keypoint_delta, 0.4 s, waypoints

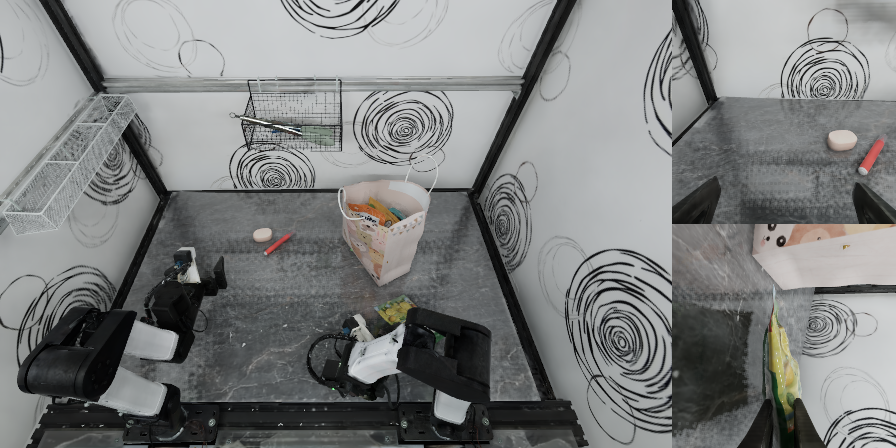R 153 802 321, 49 34 80, 25 -94 25, 13. L -355 745 483, -3 14 99, 100 0 2, 93. Camera 879, 0 77 64, 100 0 0

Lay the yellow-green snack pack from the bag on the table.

R503525499499517494505467507 L500500500
